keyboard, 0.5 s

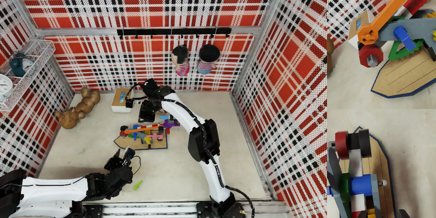R -118 700 523, -56 83 8, 6 -5 100, 29. L -196 744 355, 0 31 95, 80 57 -18, 32. Camera 879, 0 77 64, 100 1 0

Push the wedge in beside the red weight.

L> a1 r1 s23 k4 e4 x1
